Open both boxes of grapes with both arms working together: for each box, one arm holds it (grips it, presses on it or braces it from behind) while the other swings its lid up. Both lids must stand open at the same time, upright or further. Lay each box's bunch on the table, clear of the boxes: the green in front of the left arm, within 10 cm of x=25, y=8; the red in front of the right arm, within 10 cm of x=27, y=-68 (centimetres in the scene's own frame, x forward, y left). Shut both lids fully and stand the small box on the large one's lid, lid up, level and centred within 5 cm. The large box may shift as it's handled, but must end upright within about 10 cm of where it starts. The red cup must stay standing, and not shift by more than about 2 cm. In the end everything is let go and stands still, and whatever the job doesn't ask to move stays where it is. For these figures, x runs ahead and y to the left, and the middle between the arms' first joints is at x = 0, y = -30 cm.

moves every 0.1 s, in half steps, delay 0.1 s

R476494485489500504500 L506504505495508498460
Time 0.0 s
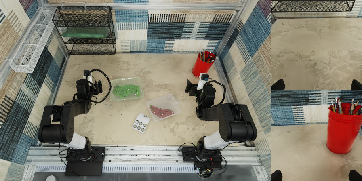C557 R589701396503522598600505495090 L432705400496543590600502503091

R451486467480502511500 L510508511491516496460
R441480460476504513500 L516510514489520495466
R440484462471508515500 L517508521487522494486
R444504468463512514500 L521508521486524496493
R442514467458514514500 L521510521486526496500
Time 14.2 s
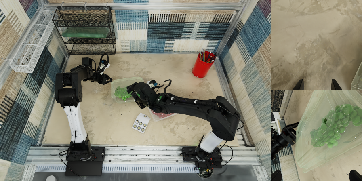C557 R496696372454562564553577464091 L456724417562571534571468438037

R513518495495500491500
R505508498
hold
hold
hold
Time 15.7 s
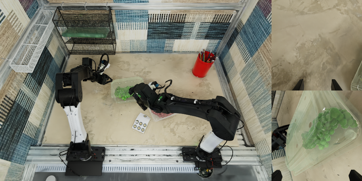C557 R499699371458566563557573462091 L456724417562571534571467438037

R475510537510506516500 L506500487500496500500
R480516544508506512500 L507498485502496501500
R486518546507506510500 L508492486504494502500
R487510547507504510500 L509484489506496501500
R486504546507502510500 L509476491510496502500
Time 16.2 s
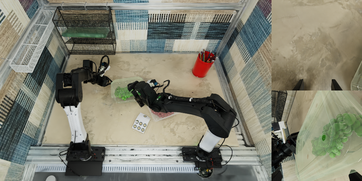C557 R496698378455557569548580465091 L456727414562571533572464441037

R482502545507500510500 L506468496512496503500
R478498545506498511500 L506466496512496503500
R475478537504496511500 L504470500512496503500
R473460531503496508500 L502474501510498502500
R472448527503496508500 L501476503509498504500
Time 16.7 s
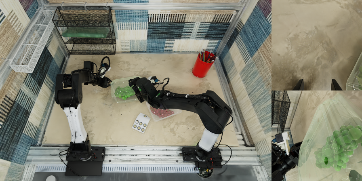C557 R496698387455553572544583466091 L457727412561571534574464443037

R476452524501494503500 L498474504509498504500
R483466523496494498500 L498476504509500504500
R487474523495494498500 L498476504508500501500
R487478525495494498500 L499482502505500502500
R486484526494494495500 L497484503505500502500
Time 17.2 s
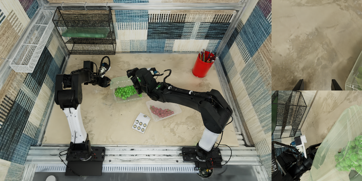C557 R494685393453549574541586469091 L457726413561571536574465443037

R486508511494494495500 L479468488505488494500
R487526494494496495500 L460452471502478486500
R491542481494496495500 L447436458501468478500
R493550477493496497500 L439424461503464473500
R494542480493496497500 L451426462504464471500
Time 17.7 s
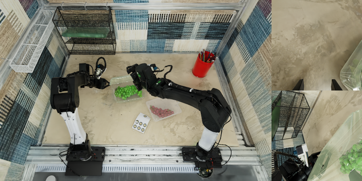C557 R494684395453550573542585468091 L451722407560569541579461452037

R487524485 L467436456501466468500
R483506490 L501452444496464474500
R483506490 L524464436494460480500
R483506490 L523472458497470488500
R483506490 L527478464497468492500
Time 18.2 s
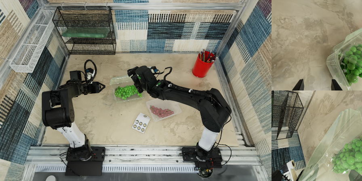C557 R495687394454552572544584467091 L448714395558563552581447474037

R486506492 L526486461494462495500
R491508496 L523494460493466497500
R496508500 L526488457493464497500
R496510498 L523488460495458496500
R498512499 L517496462495464498500
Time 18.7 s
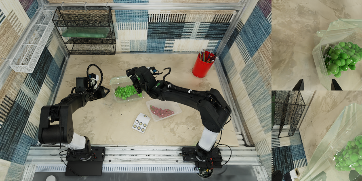C557 R493686393453551572542585468091 L455712385551564557582443491037

R498510499 L518498464493462497500
R500510500 L513500475493458497500
R501506498 L508506477492464499500
L502510495496472498500
L492514512499478502500
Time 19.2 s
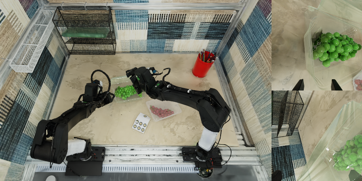C557 R493688393453552571543584467091 L463712376543567561580441507037

L496522518501486503500
L502524521503492503500
L502520521504494502500
L499510517505494502500
L499506517508496501500
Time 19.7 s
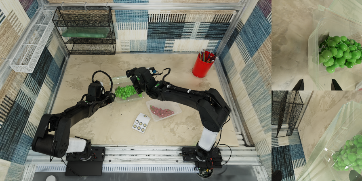C557 R493688393453552571543584467091 L463715378540569561580442514037

L501506516508496501500
L503512517505496502500
L503514517
L500510515505496502500
L499502513505496502500
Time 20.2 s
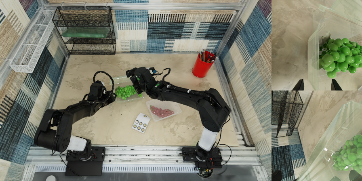C557 R493688393453552571543584467091 L464718381539568562580441514037

L497496512508498501500
L498496510505498502500
L497496507505498502500
L497498507
L498498505
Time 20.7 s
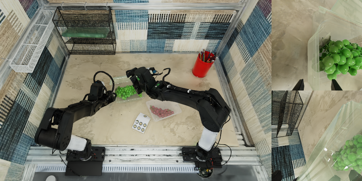C557 R493688393453552571543584467091 L464718381539568563580441514037

L498500504
hold
hold
L499504497
L499504497
